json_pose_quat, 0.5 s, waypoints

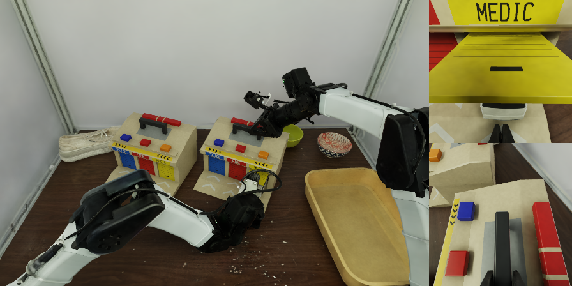R 503 -114 173, 30 69 -65, 91 -41 -1, 14. L 357 -102 28, 86 -38 -35, -41 -91 -1, 0. Camera -177 16 669, 78 -1 -63, -1 -100 0
{"right": {"position": [0.503, -0.114, 0.173], "rotation": [0.231, -0.765, -0.490, -0.347], "gripper": 0.014}, "left": {"position": [0.357, -0.102, 0.028], "rotation": [0.117, 0.802, -0.173, 0.559], "gripper": 0.000}}

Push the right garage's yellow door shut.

{"right": {"position": [0.502, -0.114, 0.166], "rotation": [0.232, -0.766, -0.490, -0.346], "gripper": 0.000}, "left": {"position": [0.391, -0.122, 0.029], "rotation": [0.119, 0.802, -0.173, 0.560]}}
